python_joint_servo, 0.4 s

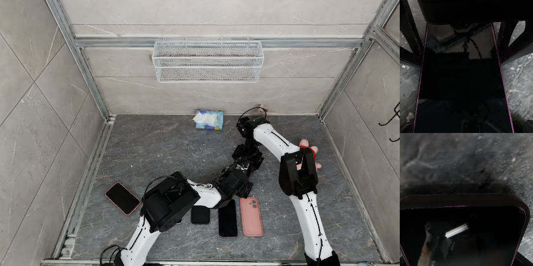R joints 21 143 125 -77 -4 52, 430 -130 14, -11 4 -99, -52 -85 2, 74. L joints -53 125 68 17 -16 -12, 363 -96 13, 66 -42 -62, -54 -84 0, 90. Camera -108 68 899, 63 1 -77, 1 -100 0
right.servo_j([0.364, 2.498, 2.175, -1.340, -0.074, 0.902])
right.gripper.move(0.074)
left.servo_j([-0.926, 2.178, 1.190, 0.293, -0.276, -0.212])
left.gripper.move(0.090)

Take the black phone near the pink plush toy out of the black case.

right.gripper.move(0.057)
left.servo_j([-0.926, 2.160, 1.191, 0.309, -0.310, -0.219])
left.gripper.move(0.091)
